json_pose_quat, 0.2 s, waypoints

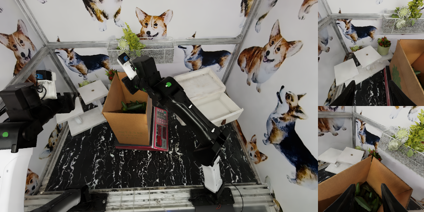R 399 70 445, 74 58 -34, 66 -73 19, 46. L 299 304 444, 93 0 -38, 0 -100 0, 59. Camera -122 -47 854, 65 -2 -76, -4 -100 -1
{"right": {"position": [0.399, 0.070, 0.445], "rotation": [0.129, -0.743, -0.345, -0.559], "gripper": 0.046}, "left": {"position": [0.299, 0.304, 0.444], "rotation": [0.002, -0.831, -0.001, -0.557], "gripper": 0.059}}

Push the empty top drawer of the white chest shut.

{"right": {"position": [0.380, 0.031, 0.434], "rotation": [0.192, -0.757, -0.362, -0.508], "gripper": 0.047}, "left": {"rotation": [0.002, -0.830, -0.001, -0.557], "gripper": 0.060}}
